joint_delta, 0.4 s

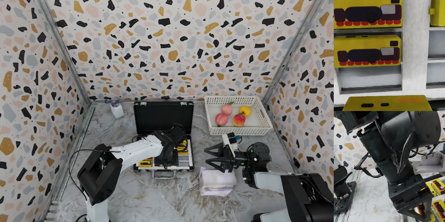R joints 4 83 21 68 -81 25, 241 -117 203, 9 100 1, 94 -8 -32, 59. L joints -45 107 78 -51 -6 -45, 280 48 70, 20 -5 -98, 1 -100 5, 60. Camera -126 47 873, 67 0 -74, 1 -100 0

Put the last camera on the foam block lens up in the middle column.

R493515494519490515501 L501502496482476507487
